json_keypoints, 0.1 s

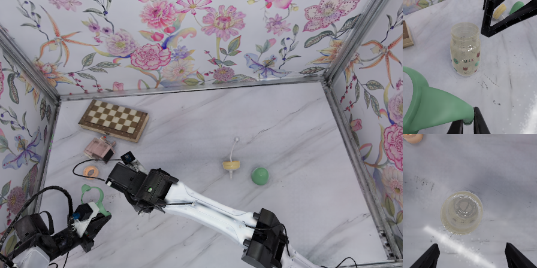R 295 159 138, 36 21 -91, 52 -85 1, 71. L 231 289 102, 56 -68 -48, -77 -64 0, 10. Camera 50 2 902, 47 -2 -88, -8 -100 -2
{"right": {"points": [252.1, 133.8, 246.8, 271.7, 197.7, 137.3, 318.8, 120.2, 138.1]}, "left": {"points": [164.0, 370.6, 159.9, 219.4, 279.8, 102.4, 242.6, 298.8, 102.4]}}

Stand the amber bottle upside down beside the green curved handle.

{"right": {"points": [252.9, 144.7, 246.7, 278.6, 212.9, 140.9, 326.4, 134.6, 141.8]}, "left": {"points": [164.0, 370.6, 159.9, 221.6, 281.6, 102.4, 240.4, 297.0, 102.4]}}
